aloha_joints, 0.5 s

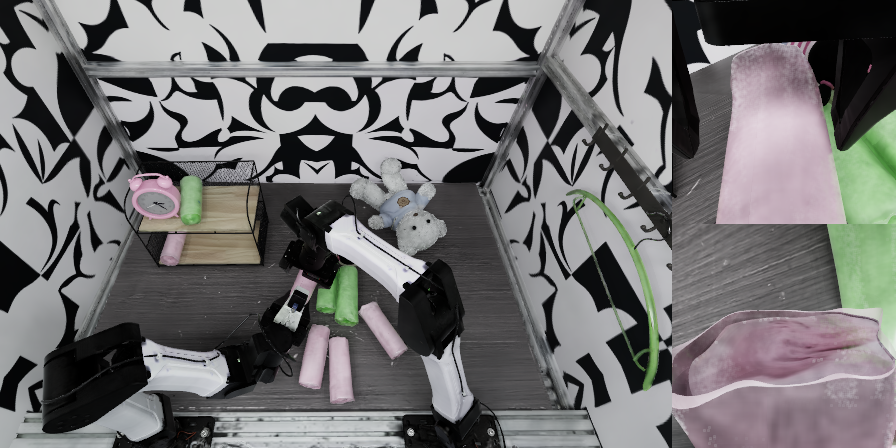R joints 43 119 110 -71 -7 64, 315 14 132, 6 23 -97, -34 -91 -24, 75. L joints -64 88 26 42 -46 1, 260 31 118, 92 -30 -25, -36 -89 -28, 40. Camera -127 -44 899, 62 -2 -79, -1 -100 2
[-1.125, 1.540, 0.453, 0.726, -0.802, 0.015, 0.46, 0.757, 2.068, 1.920, -1.234, -0.123, 1.123, 0.87]

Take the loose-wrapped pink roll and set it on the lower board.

[-1.130, 1.520, 0.431, 0.710, -0.866, -0.048, 0.00, 0.652, 1.884, 1.802, -1.308, -0.138, 1.017, 0.87]
